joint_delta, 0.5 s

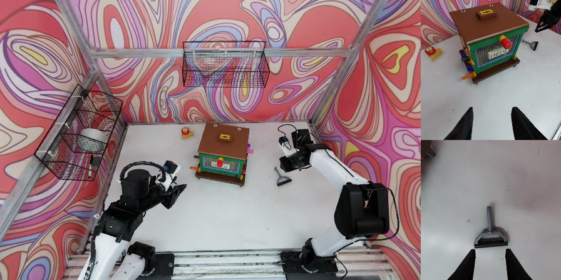R joints 3 93 68 -44 -1 -14, 367 -283 115, 35 4 -93, 28 -96 6, 35. L joints -18 38 45 -40 20 12, 215 173 258, 65 -56 -51, -64 -77 2, 42. Camera -119 63 905, 63 -1 -77, -2 -100 -1

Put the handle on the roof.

R479555494534456455499 L500500500500500500501
